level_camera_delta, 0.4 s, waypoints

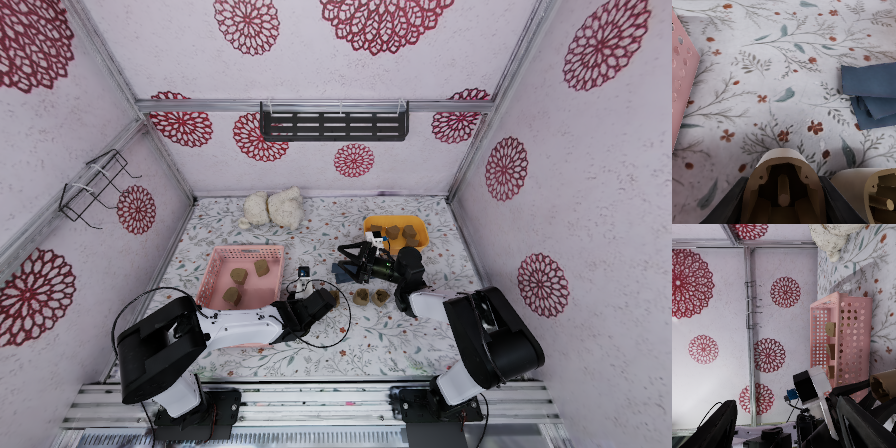R 19 604 381, -94 1 33, 1 100 -1, 71. L -84 757 338, 3 68 73, 100 -5 0, 45. Camera 799, 0 77 64, 100 0 0

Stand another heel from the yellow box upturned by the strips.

R500500500500500500501 L496510499500500505486
